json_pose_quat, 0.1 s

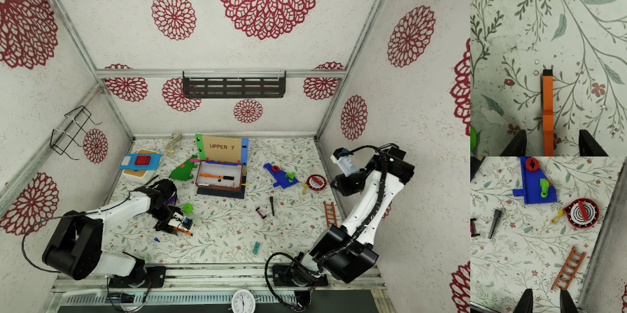R 245 -429 272, 47 16 -87, 34 -94 0, 21. L 174 179 45, -13 -31 -94, -94 35 2, 44. Camera -130 -64 879, 64 0 -77, -1 -100 0
{"right": {"position": [0.245, -0.429, 0.272], "rotation": [0.042, -0.952, -0.166, -0.253], "gripper": 0.021}, "left": {"position": [0.174, 0.179, 0.045], "rotation": [0.145, 0.561, -0.810, 0.090], "gripper": 0.044}}

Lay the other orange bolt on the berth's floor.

{"right": {"rotation": [0.042, -0.952, -0.165, -0.253], "gripper": 0.022}, "left": {"position": [0.176, 0.174, 0.034], "rotation": [0.141, 0.564, -0.808, 0.098]}}
